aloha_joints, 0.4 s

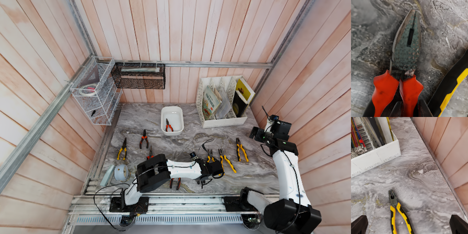R joints -19 62 58 -39 2 2, 303 -417 225, 68 -27 -68, -37 -93 0, 89. L joints -74 117 79 -36 -19 -95, 171 -97 18, 39 -15 -91, 35 -89 30, 15. Camera -121 73 892, 63 -1 -78, -1 -100 1
[-1.298, 2.043, 1.384, -0.636, -0.334, -1.666, 0.17, -0.337, 1.080, 1.021, -0.673, 0.038, 0.027, 1.00]

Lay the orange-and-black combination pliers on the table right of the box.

[-1.296, 2.038, 1.385, -0.635, -0.330, -1.664, 0.00, -0.337, 1.080, 1.021, -0.673, 0.038, 0.027, 1.00]
